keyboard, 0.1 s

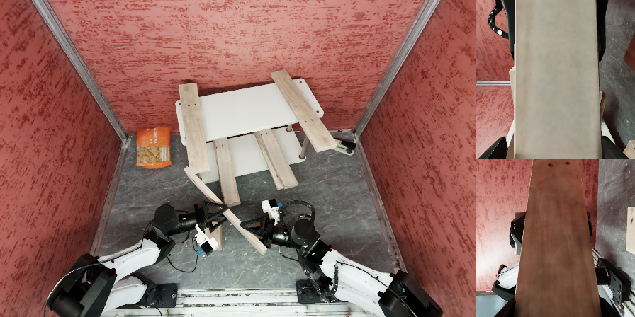R 8 791 261, -98 3 22, 2 100 -2, 61. L -59 789 313, 97 2 25, -1 100 -2, 71. Camera 1005, -1 83 56, 100 2 0

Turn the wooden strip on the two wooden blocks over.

R> r1 x13 L> f1 z22
